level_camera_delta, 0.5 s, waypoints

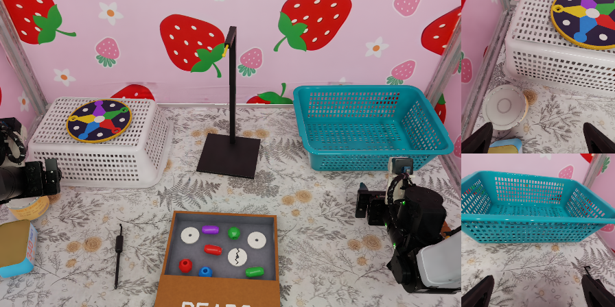R 333 621 483, 14 31 94, 99 -11 -11, 95. L -405 572 477, -10 70 70, 99 0 14, 94. Camera 714, 0 73 69, 100 0 0

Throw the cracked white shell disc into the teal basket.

R500500500500500500500 L520476566504504501501
